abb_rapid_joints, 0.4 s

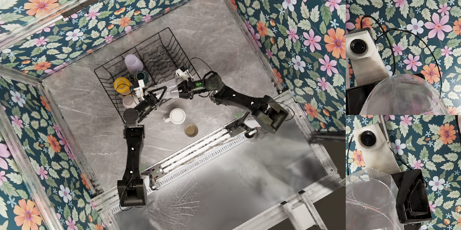R joints 25 87 37 56 -49 110, 305 -27 248, 27 96 6, -25 13 -96, 14. L joints -25 88 52 36 51 -92, 325 3 283, 22 -97 -2, 3 -1 100, 70. Camera 170 44 1216, 5 -2 -100, -48 -87 0
T_ROB_R: MoveAbsJ [24.9,87.1,36.8,56.2,-49.4,110.1], vmax, fine, tool0;
T_ROB_R: g_MoveTo 14.1;
T_ROB_L: MoveAbsJ [-24.8,87.9,51.9,36.3,51.2,-91.9], vmax, fine, tool0;
T_ROB_L: g_MoveTo 70.0;

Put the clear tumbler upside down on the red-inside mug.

T_ROB_R: MoveAbsJ [25.2,87.4,36.4,56.9,-49.1,110.1], vmax, fine, tool0;
T_ROB_R: g_MoveTo 38.2;
T_ROB_L: MoveAbsJ [-25.2,87.8,51.7,36.6,50.9,-91.8], vmax, fine, tool0;
T_ROB_L: g_MoveTo 28.6;
